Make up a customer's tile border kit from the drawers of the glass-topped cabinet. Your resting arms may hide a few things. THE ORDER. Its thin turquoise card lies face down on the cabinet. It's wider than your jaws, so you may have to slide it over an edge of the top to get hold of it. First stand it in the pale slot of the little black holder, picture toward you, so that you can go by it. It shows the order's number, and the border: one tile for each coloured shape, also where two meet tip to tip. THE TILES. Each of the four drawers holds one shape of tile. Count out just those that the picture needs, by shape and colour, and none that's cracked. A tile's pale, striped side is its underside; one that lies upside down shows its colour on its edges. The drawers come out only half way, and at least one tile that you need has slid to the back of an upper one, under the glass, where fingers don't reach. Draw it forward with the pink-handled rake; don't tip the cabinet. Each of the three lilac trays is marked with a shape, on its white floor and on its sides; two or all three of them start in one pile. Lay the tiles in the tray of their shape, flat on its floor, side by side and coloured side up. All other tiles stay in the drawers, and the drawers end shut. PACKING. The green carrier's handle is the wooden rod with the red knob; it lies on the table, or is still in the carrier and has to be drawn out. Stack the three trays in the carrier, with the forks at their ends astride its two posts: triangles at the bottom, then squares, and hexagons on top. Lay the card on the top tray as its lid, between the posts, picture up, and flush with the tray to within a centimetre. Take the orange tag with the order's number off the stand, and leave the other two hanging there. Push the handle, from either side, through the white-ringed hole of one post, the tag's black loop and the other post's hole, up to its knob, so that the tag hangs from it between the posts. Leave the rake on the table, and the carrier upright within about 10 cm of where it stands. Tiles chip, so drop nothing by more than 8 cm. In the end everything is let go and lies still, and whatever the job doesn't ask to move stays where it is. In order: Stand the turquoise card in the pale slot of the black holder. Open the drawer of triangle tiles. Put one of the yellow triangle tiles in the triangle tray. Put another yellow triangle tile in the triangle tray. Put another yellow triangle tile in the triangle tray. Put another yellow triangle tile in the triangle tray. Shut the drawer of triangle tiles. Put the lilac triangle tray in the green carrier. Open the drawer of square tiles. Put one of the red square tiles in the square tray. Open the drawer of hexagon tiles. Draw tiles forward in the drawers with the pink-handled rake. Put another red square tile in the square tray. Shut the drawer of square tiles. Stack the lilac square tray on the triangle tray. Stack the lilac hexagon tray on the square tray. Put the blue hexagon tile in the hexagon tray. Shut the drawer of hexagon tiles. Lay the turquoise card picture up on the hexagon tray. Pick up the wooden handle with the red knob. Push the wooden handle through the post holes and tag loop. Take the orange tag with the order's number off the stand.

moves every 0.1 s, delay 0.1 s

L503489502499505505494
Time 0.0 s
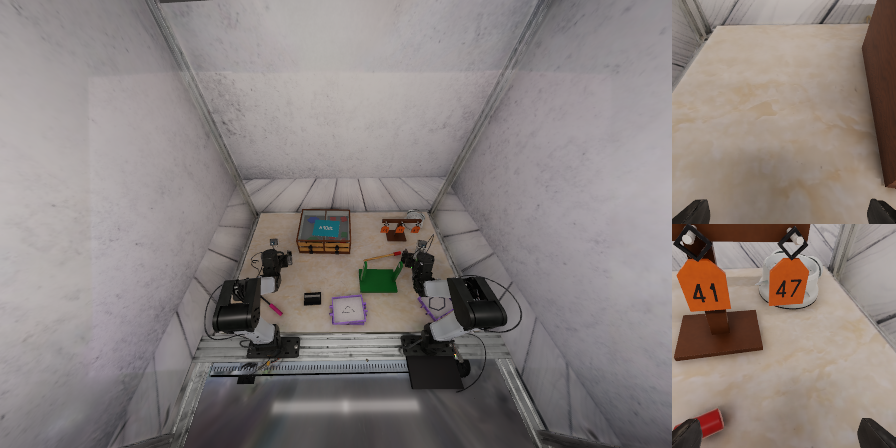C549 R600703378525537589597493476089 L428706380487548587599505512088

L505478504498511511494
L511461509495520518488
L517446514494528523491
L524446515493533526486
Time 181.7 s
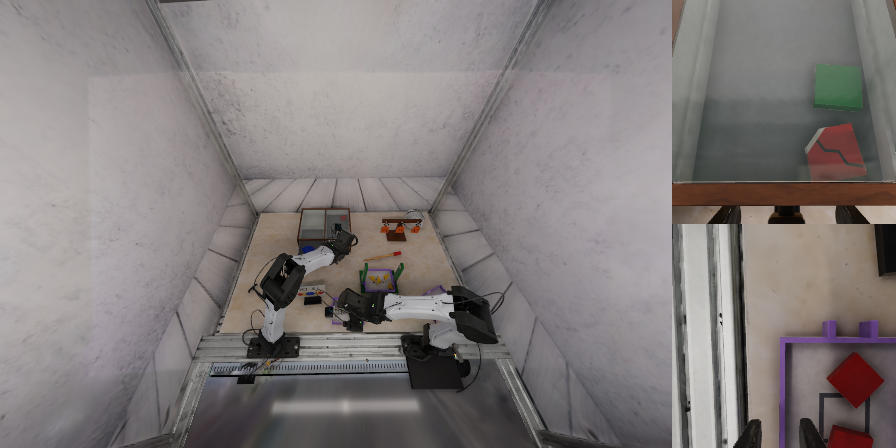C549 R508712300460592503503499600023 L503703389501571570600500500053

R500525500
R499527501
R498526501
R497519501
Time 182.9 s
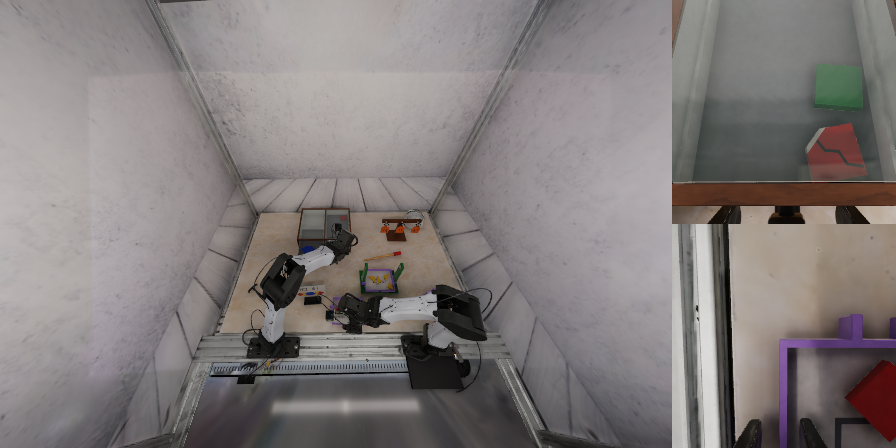C549 R508722300460592503503499600023 L503703389500571570600500500053

R501501500499500500477
R501501500499500500493
hold
hold
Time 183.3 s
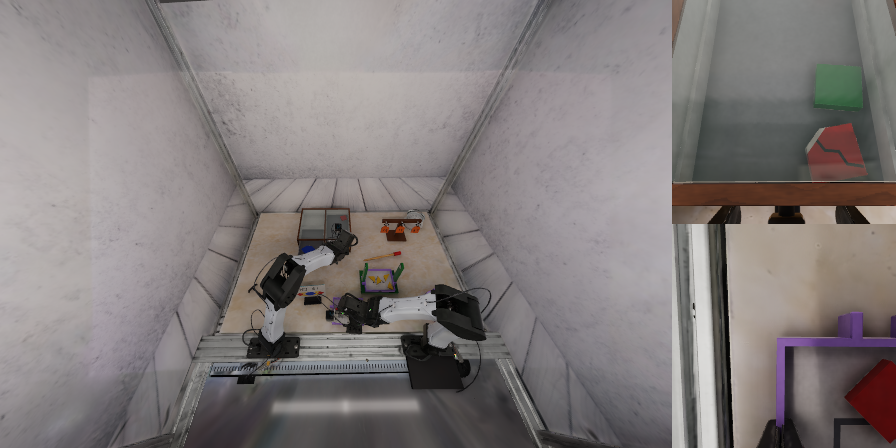C549 R508722300460592502504499600004 L503703389500571571600500500053

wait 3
R501494499 L500494494
R501487499 L500489488
R501477499 L494479479500499499500
R501467499 L488469470500498497500
R500459502 L469461461500493494506
R497452505502501503497 L453463453497489492506
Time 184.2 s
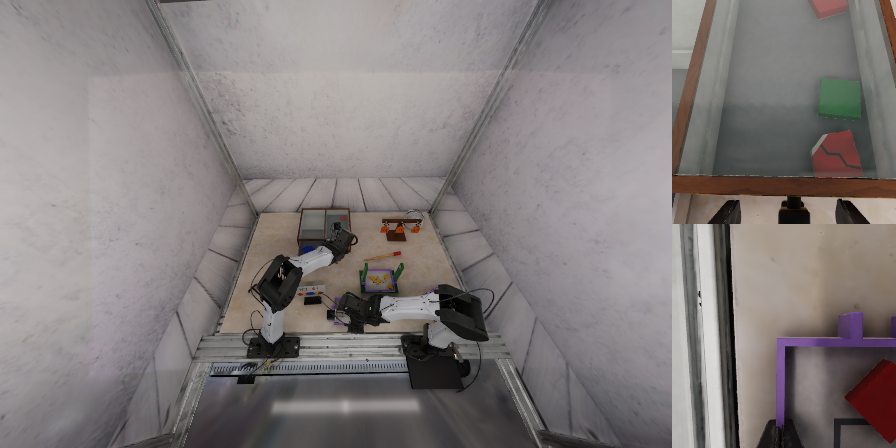C549 R510719300463593500504501600004 L500694388499566575600497504056

R497451507502501504497 L440481453492483492509
R499452507502501503497 L433498456487478492506
R501446509502500502497 L432518468481471495508
R502439510503499502497 L437531475477467497505
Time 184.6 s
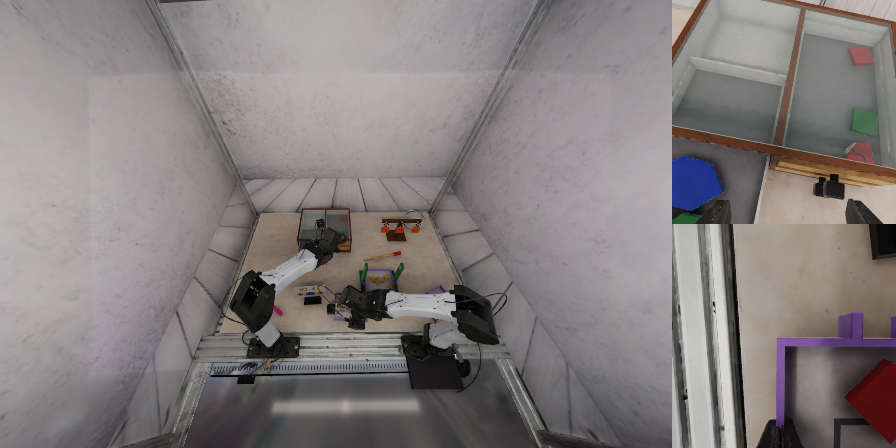C549 R510708302463593501507501600004 L482682381491565576596485525067

R502431511503498503497 L451537484475467500500
R504428510503496503497 L461538491474467502500
R508430510503495501497 L471538488476474503500
R512433509503495500497 L476534481478480504500
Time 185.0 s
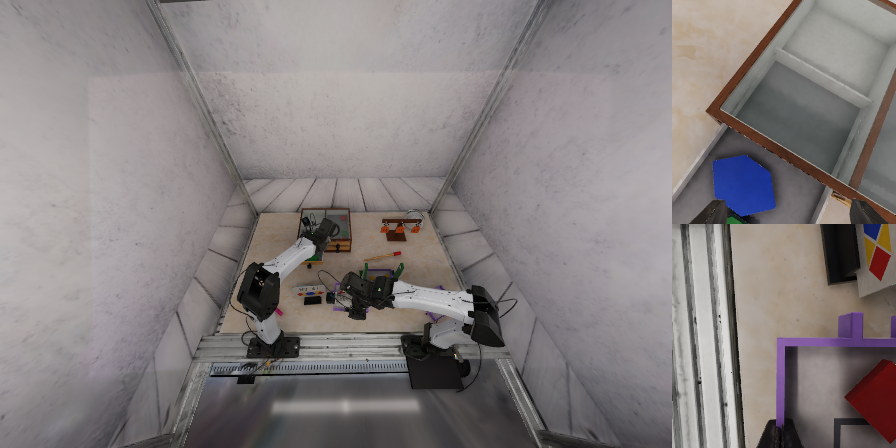C549 R509690308460592503506500600004 L471687387470574560582488556069

R519438512502494500497 L482525472481488504500
R524443514502494499497 L487516472485493503500
R531452520502493499497 L490513472487496502500
R535459523502492499497 L491514474488498502500
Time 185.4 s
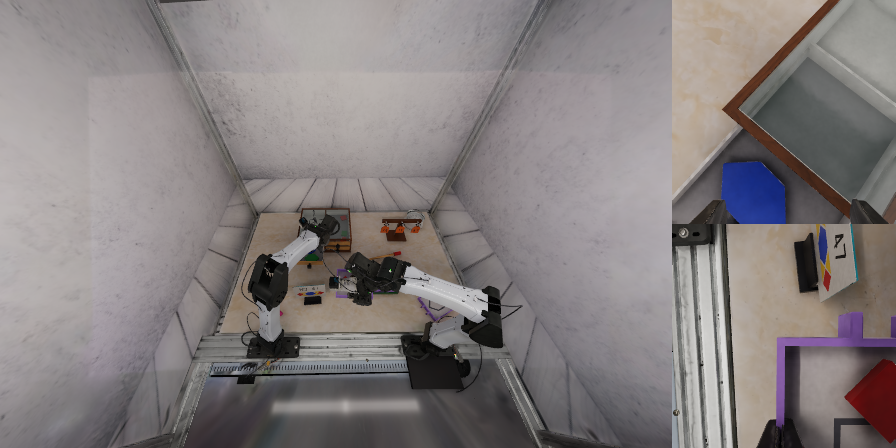C549 R514673315459591504505498600004 L468690386464577552576491564069

R540472525501491499497 L493513475488499502500
R543480526501491500497 L493513476489499502500
R549489523502491500497 L494512478489500502500
R552493521502491501497 L495511481490500502500
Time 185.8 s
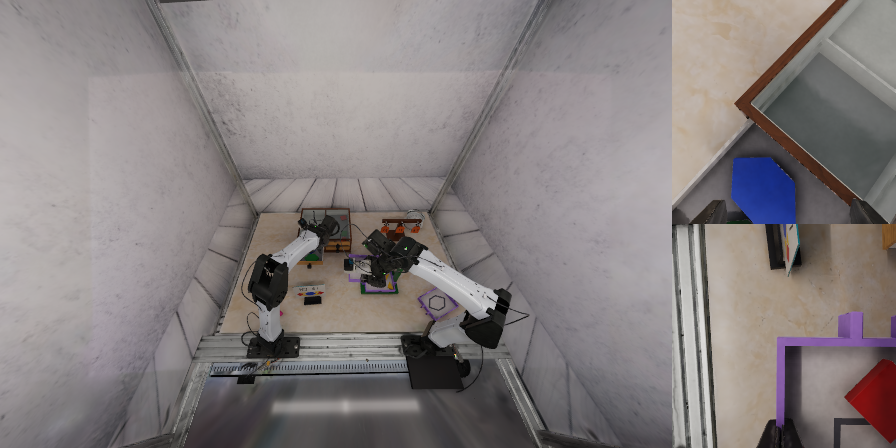C549 R529669328461592503505499600004 L467691384463579549575494566069

R554497516503492502497 L497509484492501501500
R555501510504493503497 L498506488494501501500
R536504499504492503497 L500503493497501500500
R515503493504491503497 L501499498
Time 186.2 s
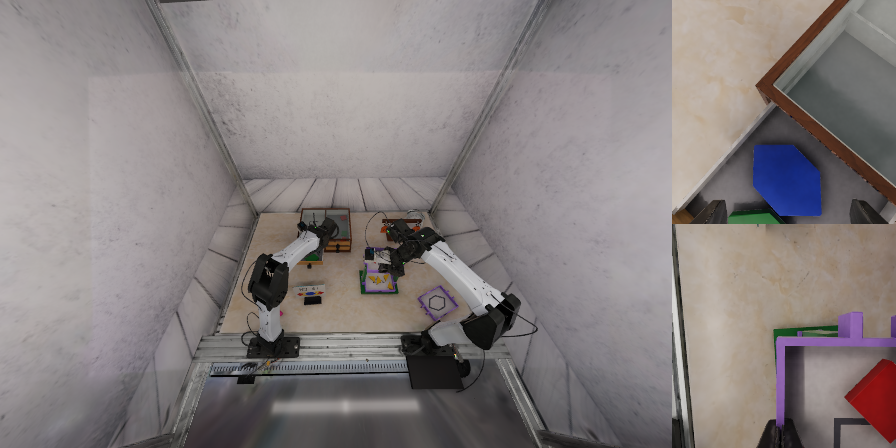C549 R548672337462592504508499600004 L466694380461582543575501566069

R498500490504491503497 L501498500
R494497493504493504497 L501497501
R494492495504495504497 L501496501
R495489495504496503497 L501496502
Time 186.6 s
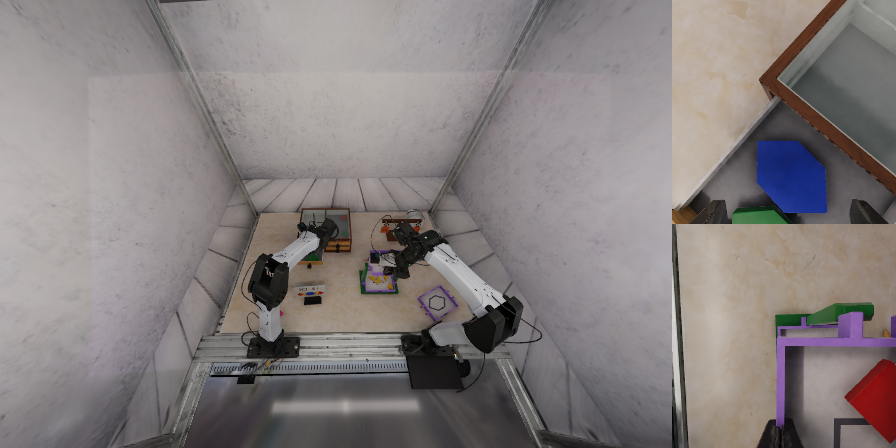C549 R548675335462592501503500600004 L466694380462582543575501566069

R495489495504496503497 L500496502
R495489495504497503497 L500496502
R496489495503497503497 L501497502
R496490495503497503497 L501498502
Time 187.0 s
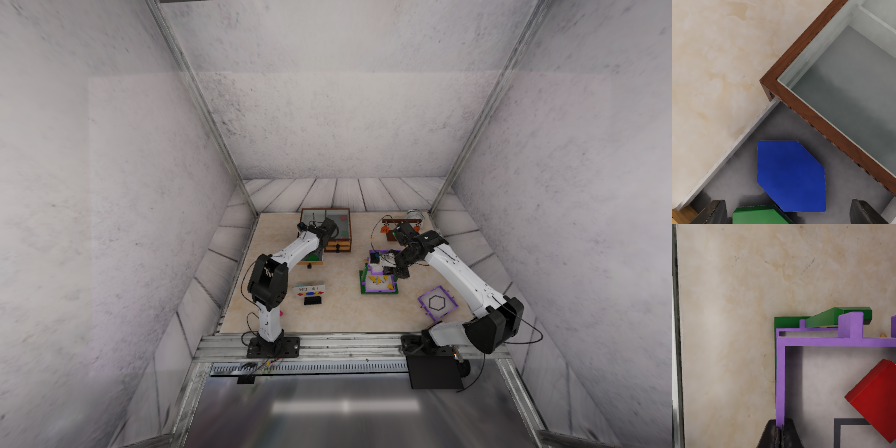C549 R548674335460592503502498600004 L466694380462582543575500566069

R497493497502498502497
R498496498
R499497499
R500498500
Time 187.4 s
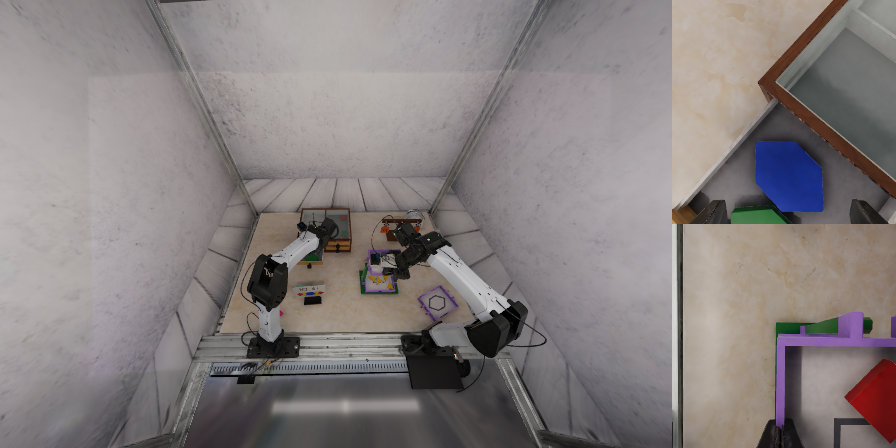C549 R547673334459591503500497600004 L466694380462582544575499566069

R500498500
hold
R500498501
R500498501
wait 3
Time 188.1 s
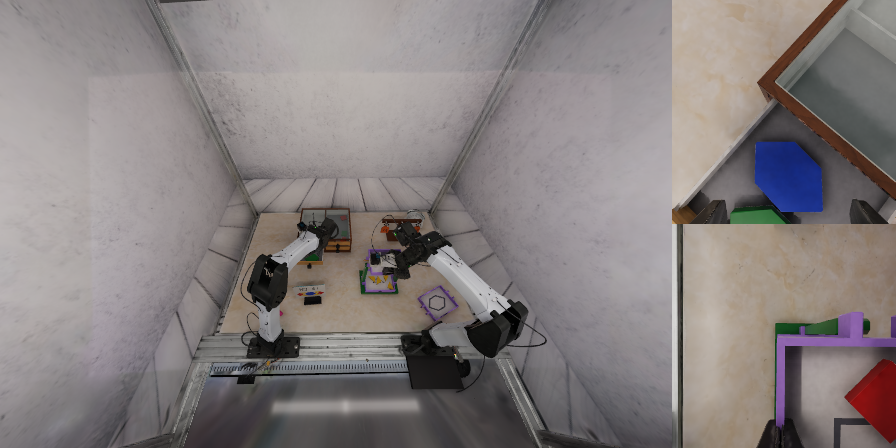C549 R547673334459591503500496600004 L466694380462582544575499566069

hold
R501502501499500499497
R501503501
R501506502498499498497
R501509502497499498497
R501511502496499498497
R501514502495500497497
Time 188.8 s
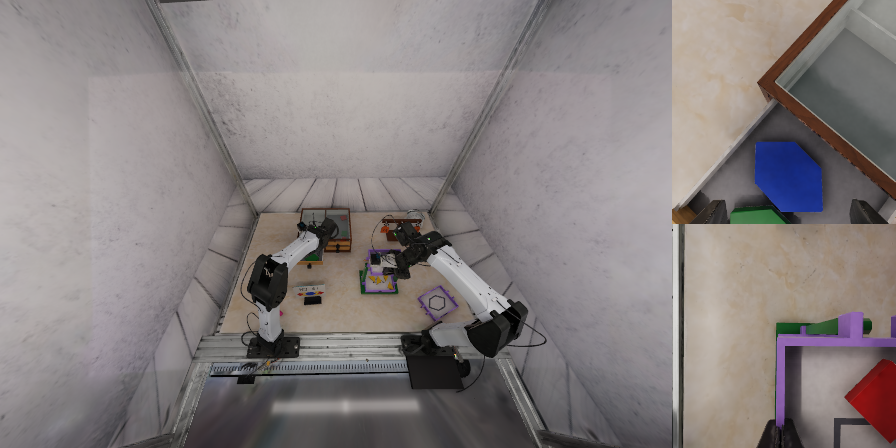C549 R547673334459591503499497600004 L466694380462582544575499566069

R501515502495500497497
R501516502494500497497
R501517501495500497497
R502519501496500498497
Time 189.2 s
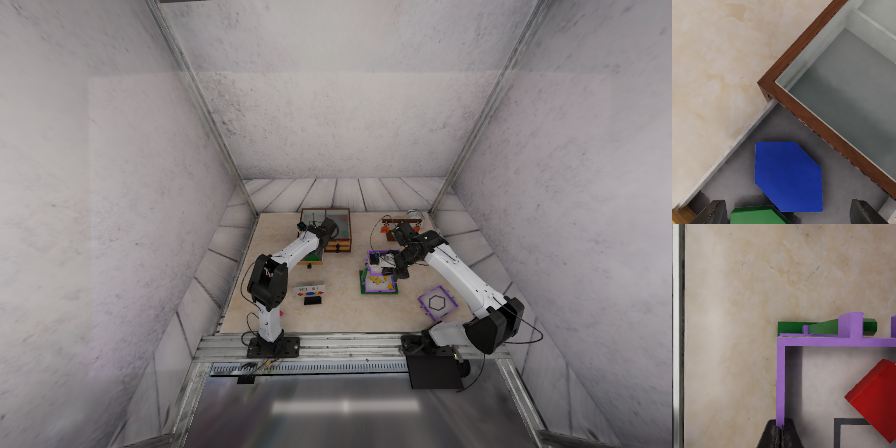C549 R547675335460592500499499600004 L466694380462582544575499566069

R502517500497500499497
R502518500499500499497
R501517500500500501497
R502515501
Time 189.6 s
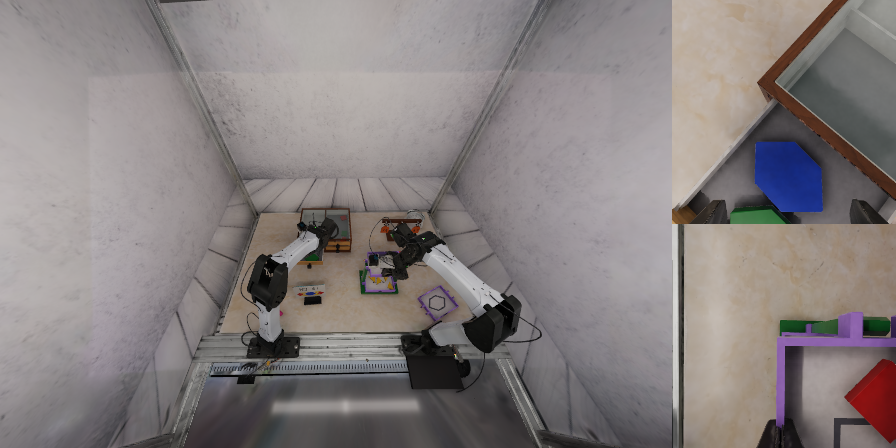C549 R547678334460592499499500600004 L466693380462582544575499566069

R502512501501500501497
R501512500501500501497
R501512500
R501511500
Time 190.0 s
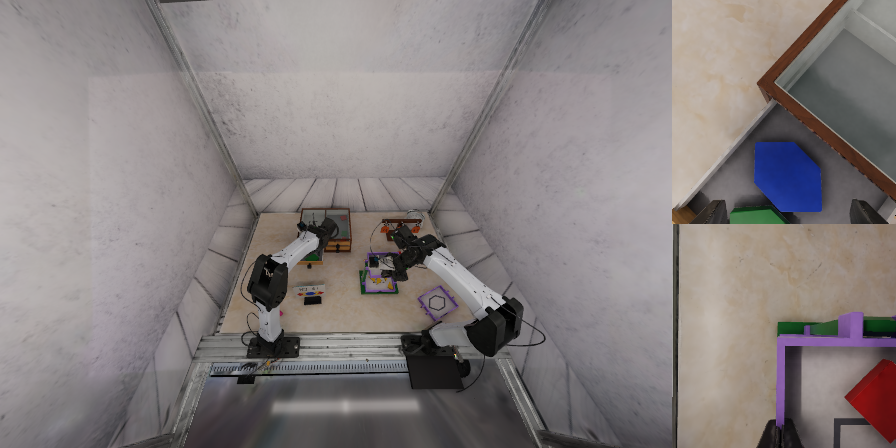C549 R547679334459591502499497600004 L466693380462582544575499566069

R501509500
R502508500
R502508501
R502507500
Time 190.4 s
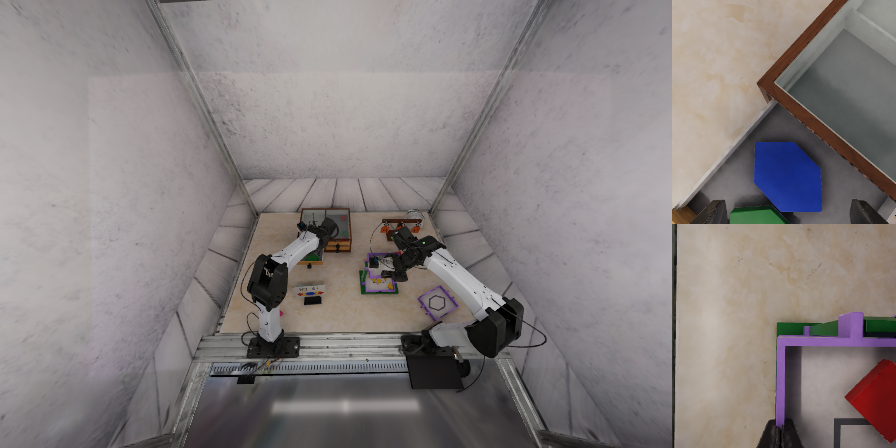C549 R547680334459591502498497600004 L466693380462582544575499566069

R501504500
R501503500
hold
hold
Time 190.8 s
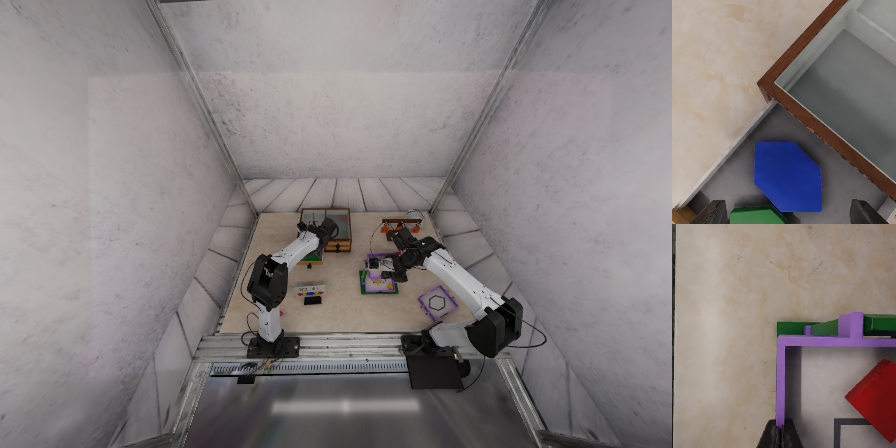C549 R547681334459591501498498600004 L466693380462582544575499566069

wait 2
R500508500
R500514500
R500526500
R500532501
R500536501
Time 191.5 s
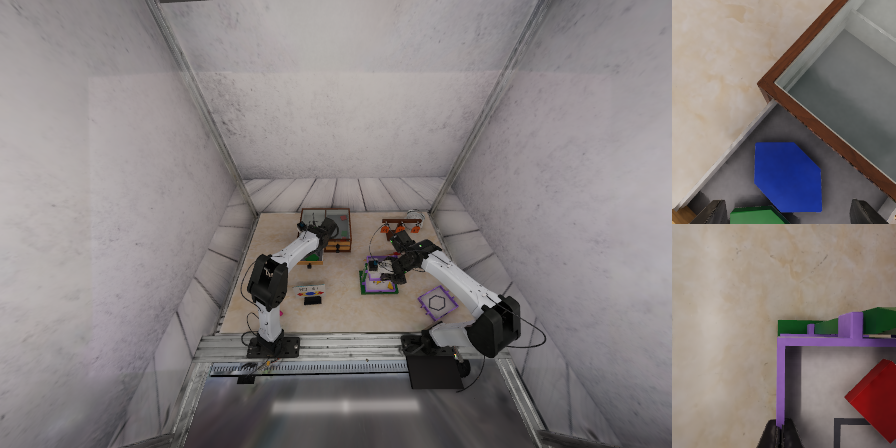C549 R547689334459591500498499600004 L466693380462581544575499566069

R499535503
R499535504
R499536504
R499535504
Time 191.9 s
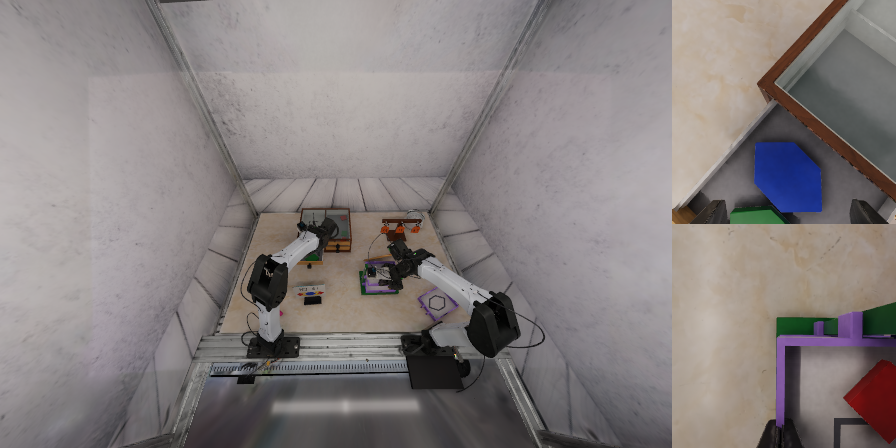C549 R547700334458591501498498600004 L466693380462581544575499566069

R498534505
R498528505
R498523505
R499516504
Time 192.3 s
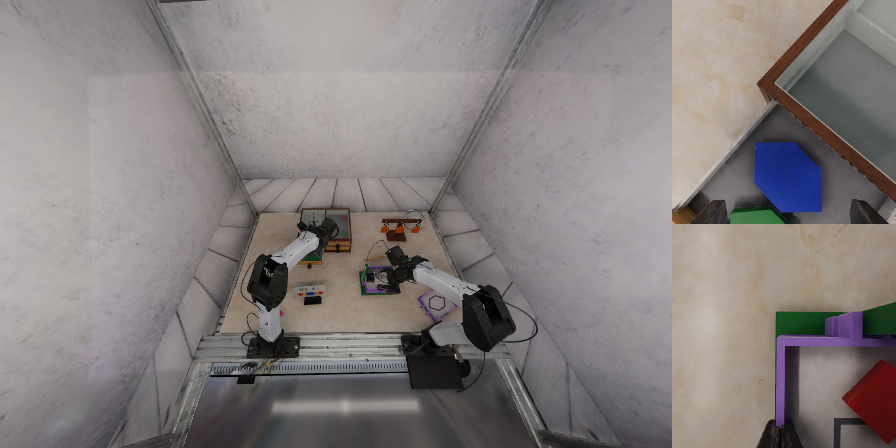C549 R547710333459591500497499600004 L466693380462581544575499566069

R499511504
R499506503
R499504503
R499504503
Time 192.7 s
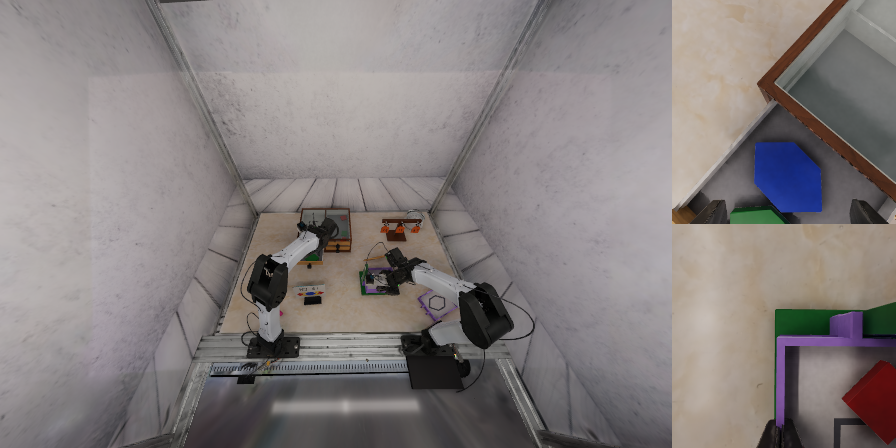C549 R547712333459591500498499600004 L466693380462581544575499566069

R499504503
R499504503
R499504503
R499504503500501499518
R499504503500501499518
R500503502500501499514
R502501499
R503501497
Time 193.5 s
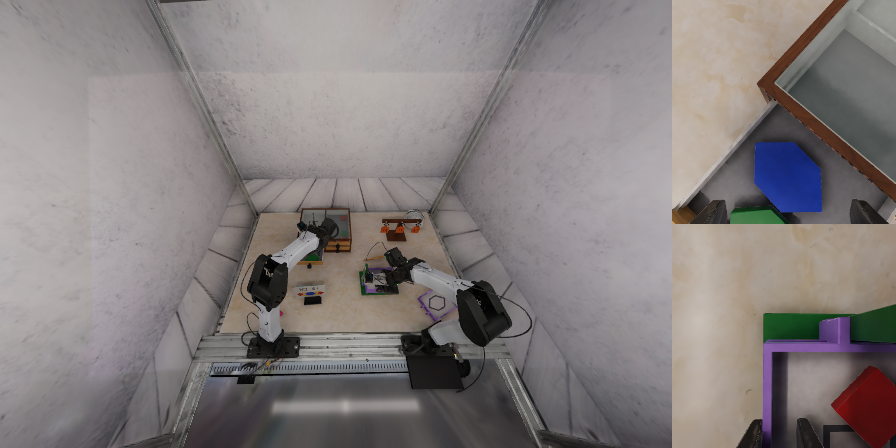C549 R547713335458591502498497600021 L466693380462581544575499566069

R503501496
R503493496
R503484497
R502469495498503497500
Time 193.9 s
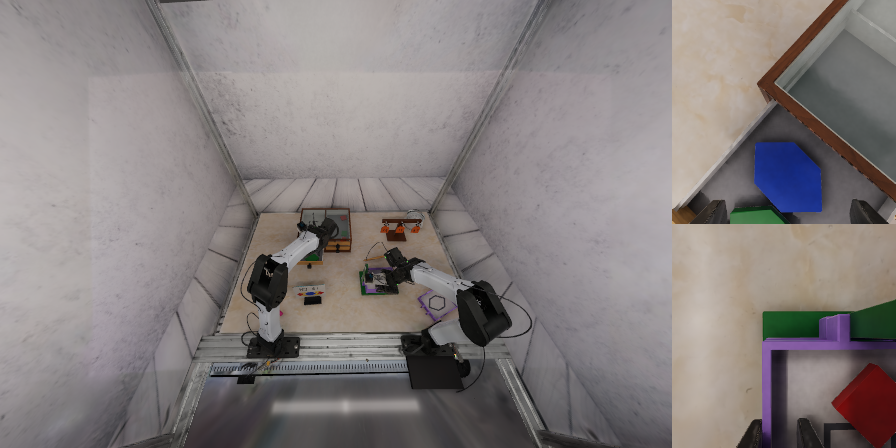C549 R547713334459591500499499600021 L466693380462581544575499566069

R501455495499505495500
R505444489496514490500
R511443478490522484500
R523450475485530481500
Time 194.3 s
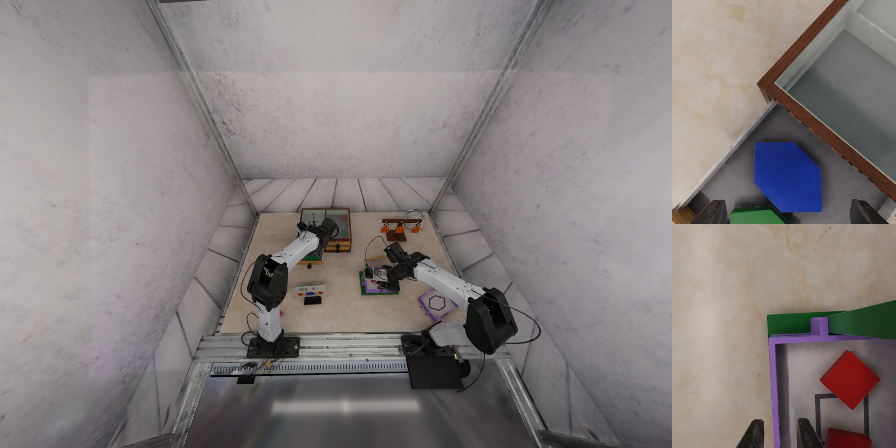C549 R547698333465594503508500600021 L466693380462581544575499566069

R533457476482535480500
R543467482481539482500
R546472486481540484500
R549479492482541487505
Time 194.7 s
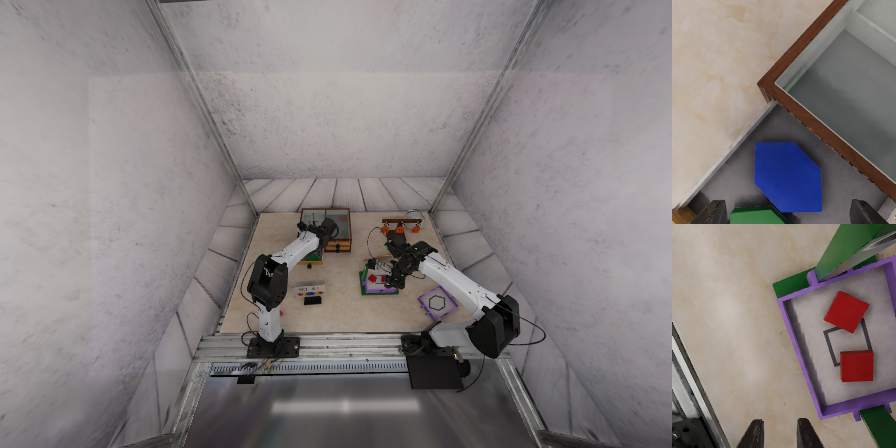C549 R556686330480598498543511589021 L466693380462581544575499566069

R547483495483540489505
R547489498486539491500
R545491501488539492500
R545497502491538491500
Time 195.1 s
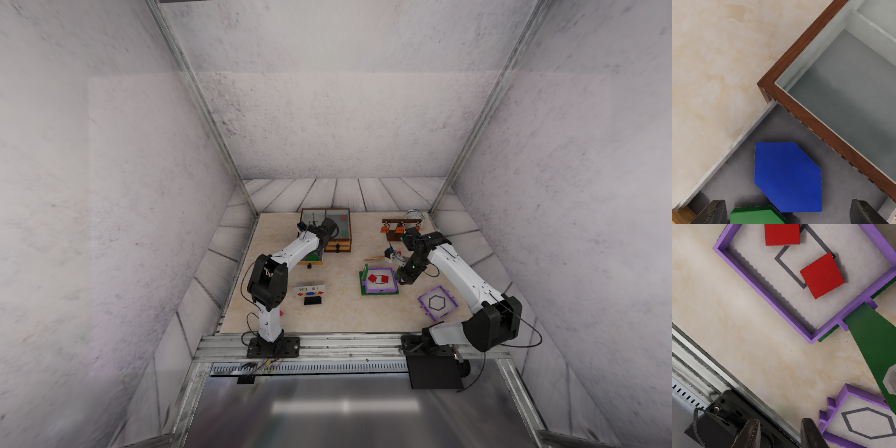C549 R571683331487599490578517560025 L466693380462581544575499566069

R545500504493538491500
R546506503495538490500
R547511502496539489500
R546518498497538489505
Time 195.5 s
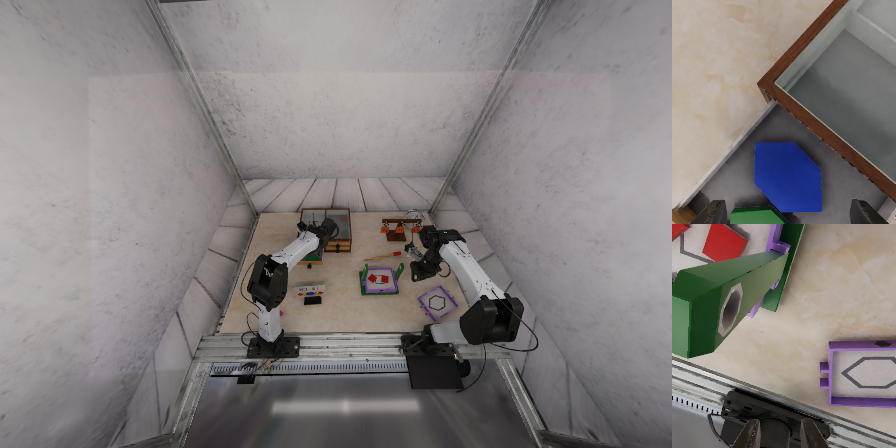C549 R586685332491599489597512522025 L466693380462581544575499566069

R546522497499538489505
R545524494503538489500
R545523493507538488500
R543521490511537486500
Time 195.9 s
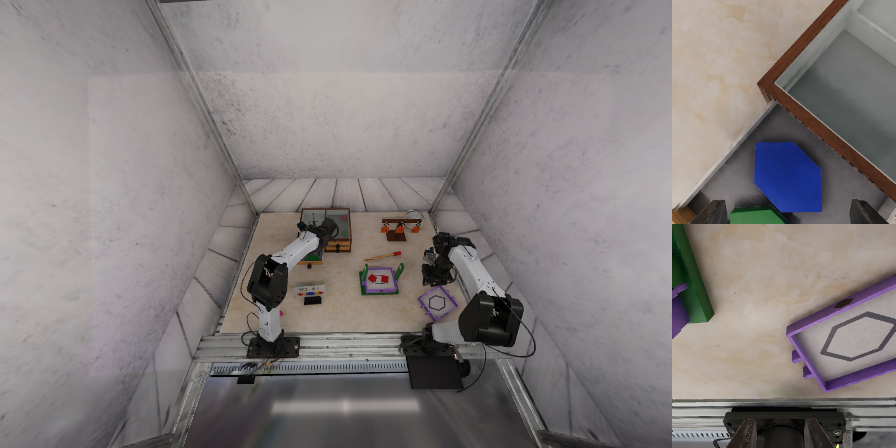C549 R599694328495599488598503480029 L466693380462581544575499566069

R543520490514537484500
R541520488517536483500
R541519488519535482500
R541517487520534481500
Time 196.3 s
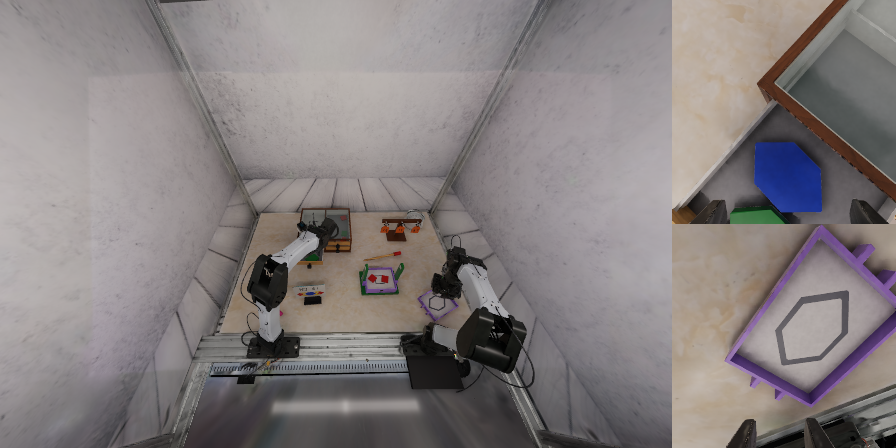C549 R610703321506600500583495445029 L466693380462581544575499566069

R542516488521534480500
R541514487520533481500
R540513487519532481500
R534506493516525484500
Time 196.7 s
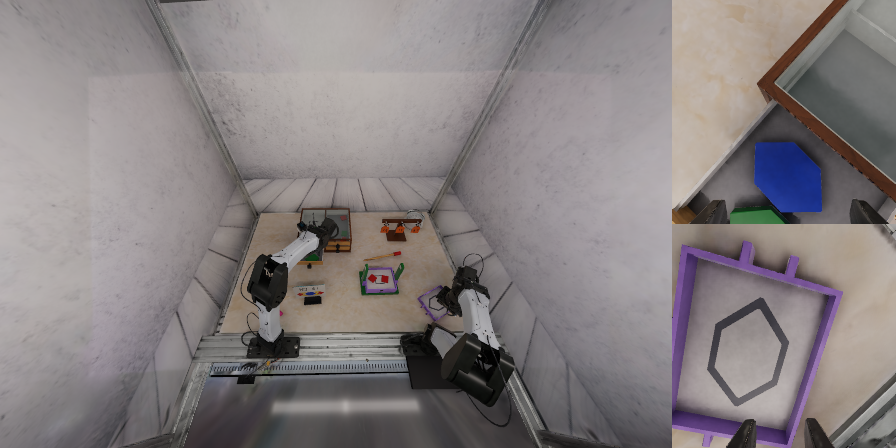C549 R619711312523597511557496418029 L466693380462581544575499566069

R528502497512518486500
R521496503508510490500
R515494505505506492500
R511493505504503494500
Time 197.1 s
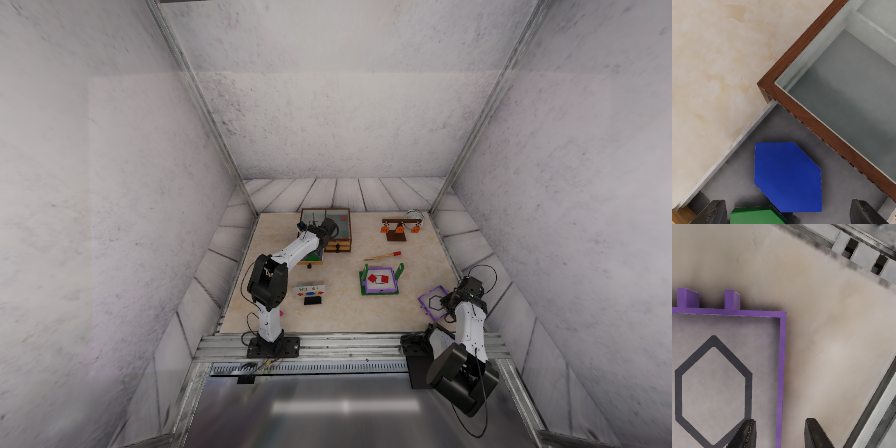C549 R624713311533593516545500411029 L466693380462581544575499566069

R509494503503502495500
R508495502502501495500
R507496502501501496500
R506496501501501497500
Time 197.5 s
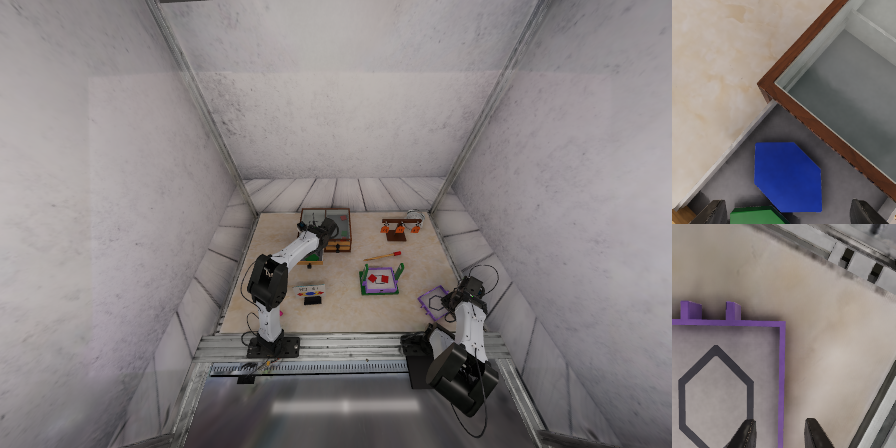C549 R625712311534592517544500410029 L466693380462581544575499566069

R505497501
R503497501
R502498501
hold
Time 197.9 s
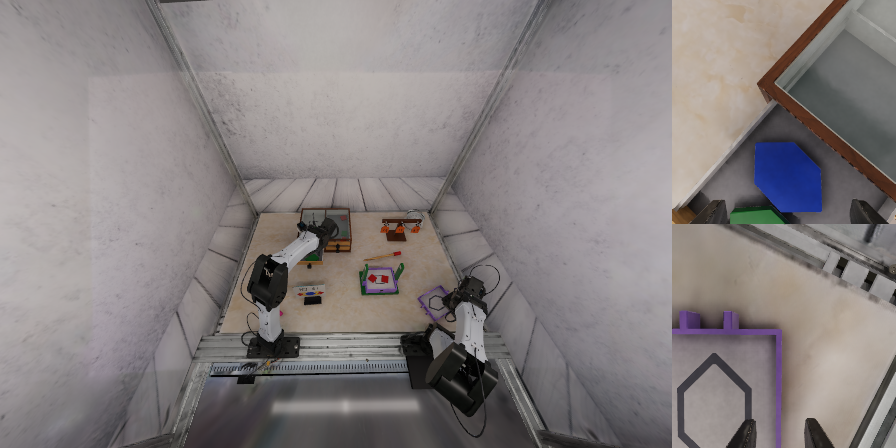C549 R626712311536592517543500410029 L466693380462581544575499566069

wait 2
R501504502
R502509503
R502517503
R501524501
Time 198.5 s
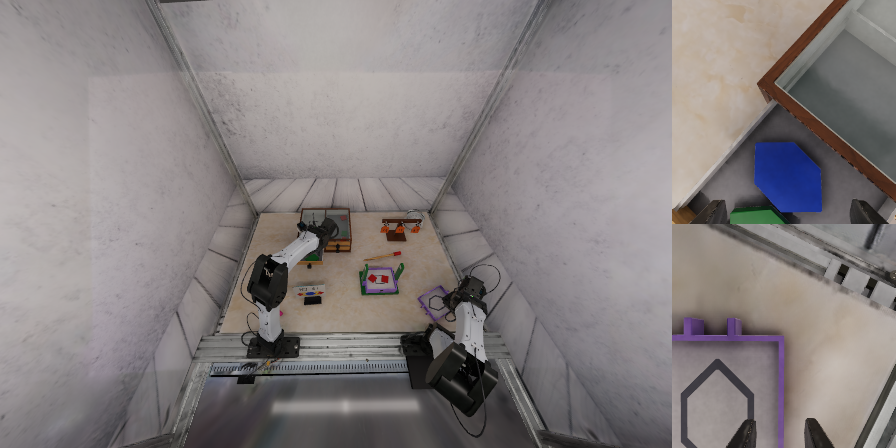C549 R627713312537591518543501410029 L466693380462581544575499566069

R500526500
R501523502
R502515503
R502511503
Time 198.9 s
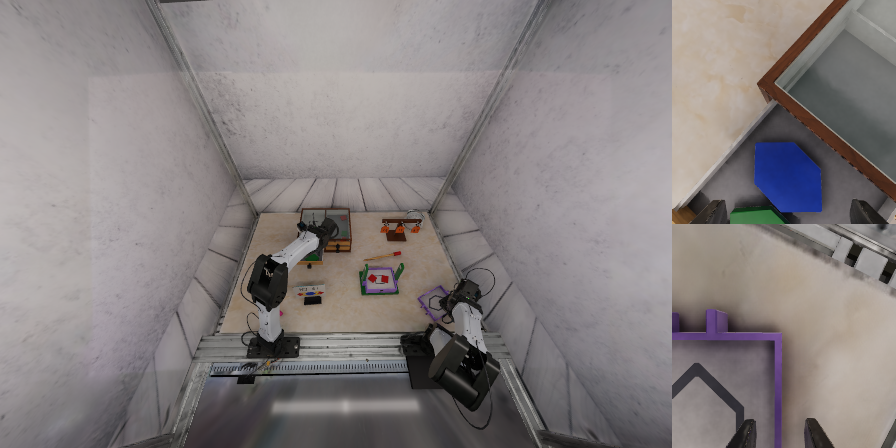C549 R626720312536592517543500410029 L466693380462581544575499566069

R501506503
R500505501
R499504500
R498504498
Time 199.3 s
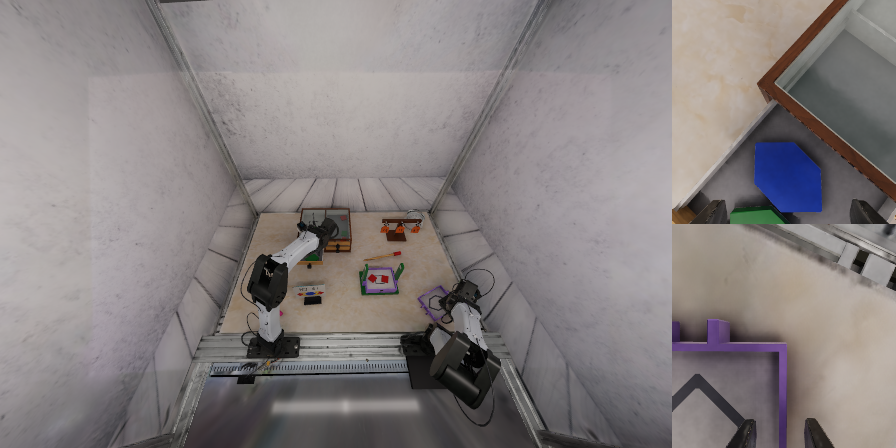C549 R627721313538591519543501410029 L466693380462581544575499566069

R497505498
R497505497
R497504498499500501471
R498502499499500500471
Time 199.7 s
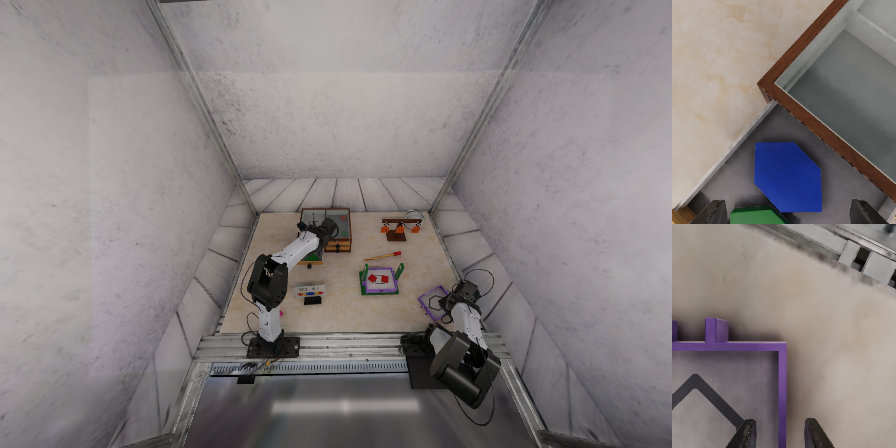C549 R627722312537591518543500410012 L466693380462581544575499566069

R499501500499500500488
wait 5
R500494500
R500487500
R500478500
